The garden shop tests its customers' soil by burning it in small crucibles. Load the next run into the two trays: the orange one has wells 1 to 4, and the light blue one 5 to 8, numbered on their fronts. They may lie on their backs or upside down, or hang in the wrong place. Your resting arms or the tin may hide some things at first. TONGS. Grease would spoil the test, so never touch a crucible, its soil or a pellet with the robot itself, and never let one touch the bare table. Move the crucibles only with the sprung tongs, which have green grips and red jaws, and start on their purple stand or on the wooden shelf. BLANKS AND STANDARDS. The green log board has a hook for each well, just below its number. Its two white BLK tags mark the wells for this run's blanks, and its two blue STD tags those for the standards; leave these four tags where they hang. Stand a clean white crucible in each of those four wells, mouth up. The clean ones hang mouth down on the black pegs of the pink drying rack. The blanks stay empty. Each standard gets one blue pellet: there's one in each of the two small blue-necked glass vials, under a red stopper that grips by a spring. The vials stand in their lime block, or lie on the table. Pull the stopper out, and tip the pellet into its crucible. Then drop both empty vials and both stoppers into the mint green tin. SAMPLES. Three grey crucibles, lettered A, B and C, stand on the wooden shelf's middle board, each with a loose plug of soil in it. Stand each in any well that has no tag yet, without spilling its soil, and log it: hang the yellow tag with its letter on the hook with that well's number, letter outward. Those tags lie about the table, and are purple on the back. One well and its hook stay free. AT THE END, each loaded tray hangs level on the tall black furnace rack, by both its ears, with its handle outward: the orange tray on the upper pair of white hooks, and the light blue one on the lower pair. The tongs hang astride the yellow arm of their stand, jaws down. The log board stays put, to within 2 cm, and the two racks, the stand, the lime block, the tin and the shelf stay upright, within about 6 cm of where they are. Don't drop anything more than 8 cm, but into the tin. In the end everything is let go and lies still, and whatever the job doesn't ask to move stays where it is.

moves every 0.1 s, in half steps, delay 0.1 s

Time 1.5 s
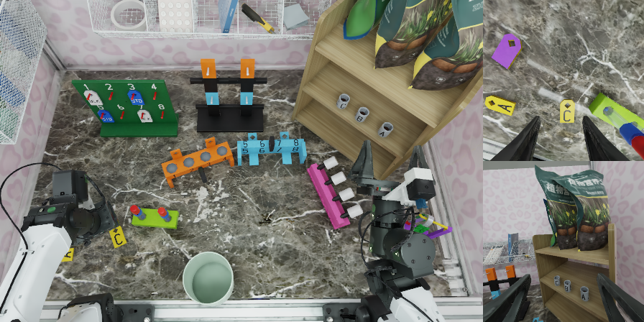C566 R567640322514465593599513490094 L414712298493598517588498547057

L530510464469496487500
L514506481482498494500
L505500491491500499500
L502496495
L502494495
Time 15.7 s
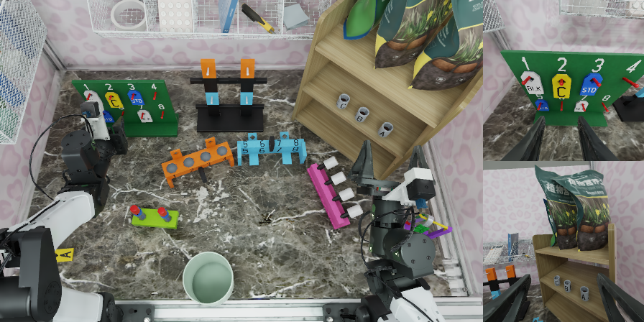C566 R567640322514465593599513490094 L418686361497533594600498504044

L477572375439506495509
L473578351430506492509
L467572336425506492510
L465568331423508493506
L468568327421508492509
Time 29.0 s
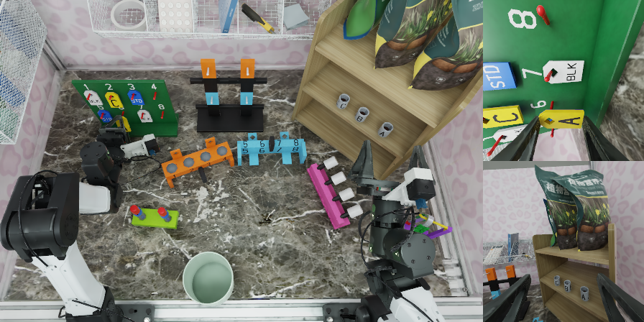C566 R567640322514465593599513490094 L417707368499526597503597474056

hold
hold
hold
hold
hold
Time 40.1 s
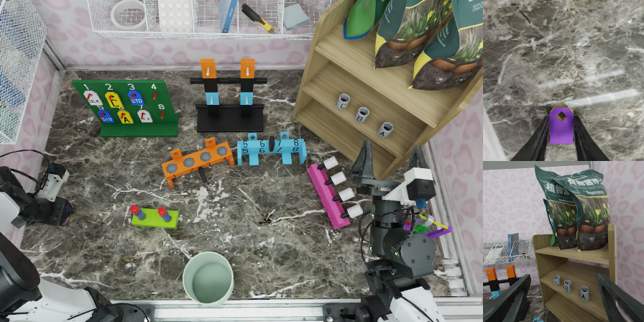C566 R567640322514465593599513490094 L382725311505596527598499482031

R453514502502476553500 L538462456493498494500
R426526498498466568495 L546448464497496493500
R409538494495460578495 L551442470498492490500
R395544483491456582495 L562436492501488480500
R397548476487458583500 L572432507502482473500
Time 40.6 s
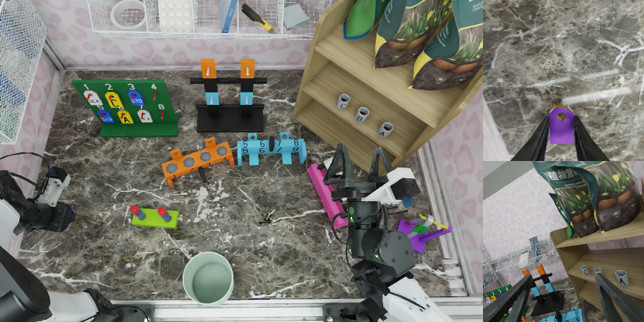C566 R551644322503472596589545510090 L389718305508596525599496484031

R400544461482460583495 L594420513499476461500
R402538452481462584500 L607402514497472456500
R406542439478464583495 L619392505494470453500
R408546434473464581500 L627388493491470452500
R417550424469466576500 L619396483487472453500
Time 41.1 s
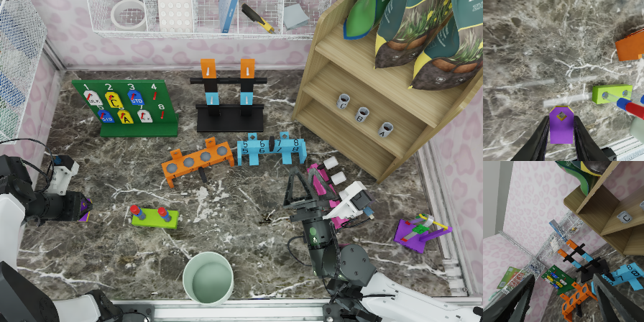C566 R526653312482484597554581523083 L406703308526593526597475495031

R423546417468466574500 L610404478486474456500
R434546415467470566495 L602416484482474457500
R443546415467472557495 L600424491480472456500
R459536426473478544500 L604436505474472452500
R470532437478482535500 L608446516469470450500
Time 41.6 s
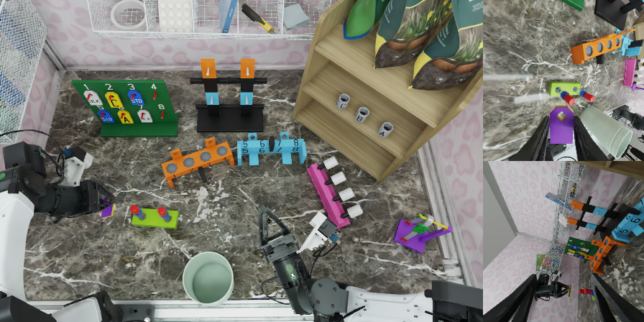C566 R509662294461493592516598514077 L427689307545586523587452510031

R480524456484488519500 L616452519458470446500
R483518468490490508500 L623456521449470445500
R491510484495494504500 L628454512442472448500
R495508493 L630450505438474450500
R497508497 L630448494432476455500
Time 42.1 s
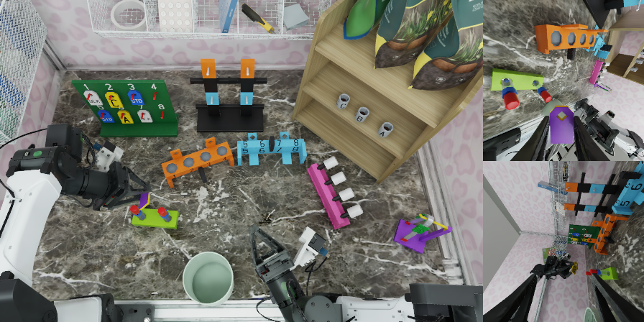C566 R504665287454495589504600507077 L450683310567574508567435536031

R498506496 L629450488426478457500
R498506496 L628448480420482464500
R498506496 L626448474415484468500
R498506496 L623446467412488476500
R498506496 L620448459409492479500
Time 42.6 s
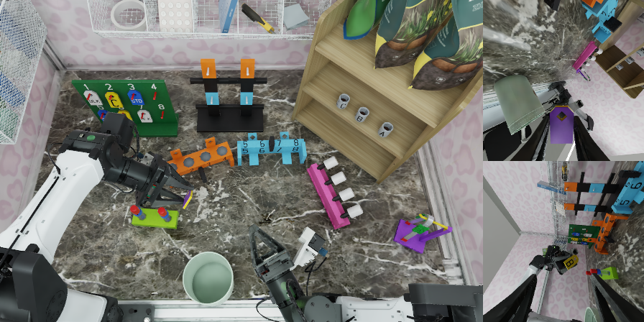C566 R504665287454495589503600507077 L475678306581556484550447568031

R499506498 L609452455414496486500
R500504500 L598456453418498491500
L578460457431500496500
L563464465443502498500
L543478478463502500500
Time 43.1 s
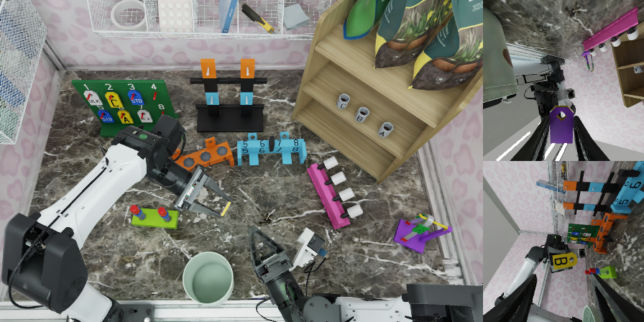C566 R504665286453496588504600507077 L495674297583539461550479584031

L528490484476502499500
L515492489485500500500
L509492496491500499500
L507492497493500499500
L505492496493500499500
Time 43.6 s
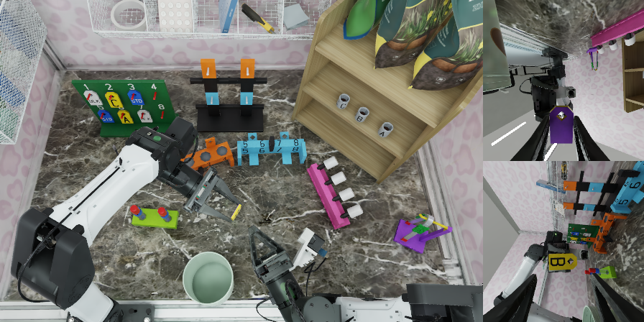C566 R504665286453496588504600507077 L499673295583535456550489586031

L505492496493500499500
L505492496493500499500
L506494498
L504494498
L502494499
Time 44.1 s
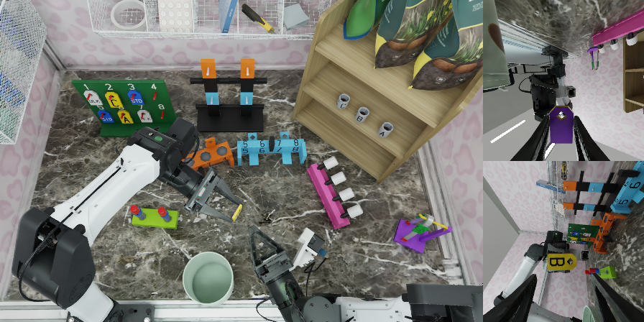C566 R504665286453496588504600507077 L500673294583534455550490586031

L500494500
L500496500
hold
hold
hold
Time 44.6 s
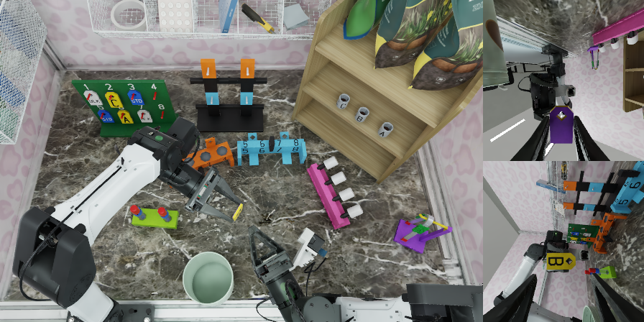C566 R504665286453496588504600507077 L500672294583533455550491586031

hold
R482486509502494504500
R465474519504488509500
R457478533502490506500
R453486539502492499500
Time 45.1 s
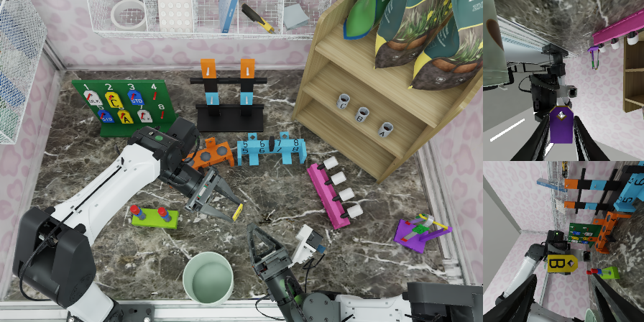C566 R503664288452494588502600507077 L500672294583533455550491586031

R470498532501498497500
R487506527499502498500
R493506516
R496498510
R493494505
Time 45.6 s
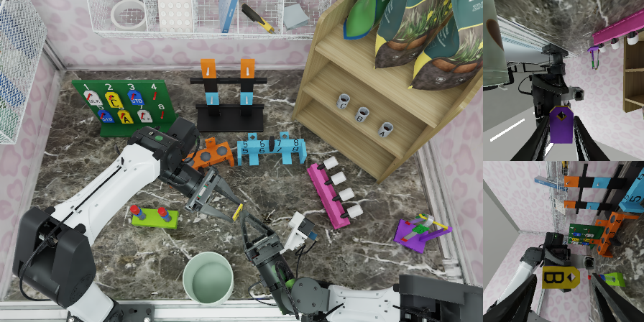C566 R500664294452495588503600507077 L500672294583533455550491586031

R494492502
R495492504
R495494504
R497496503
hold
